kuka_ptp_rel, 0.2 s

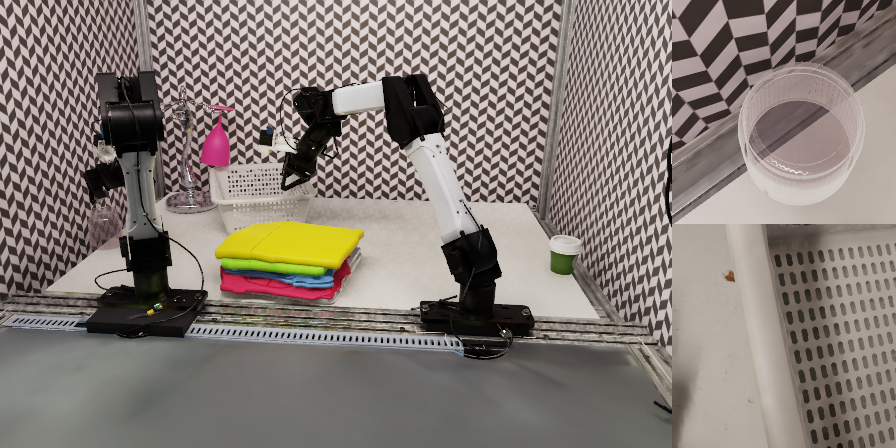R joints 43 126 114 -44 -17 -54, 381 112 158, 20 57 -79, 94 10 31, 48. L joints 26 66 42 -26 -19 -21, 255 491 145, 39 56 -73, 81 -59 -1, 88. Camera -955 -148 541, 93 10 -34, 10 -99 0

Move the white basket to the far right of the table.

R: PTP_REL {A1 0.01, A2 3.87, A3 6.55, A4 -2.96, A5 0.29, A6 -5.20}
R: GRIP(48.8)
L: GRIP(89.2)
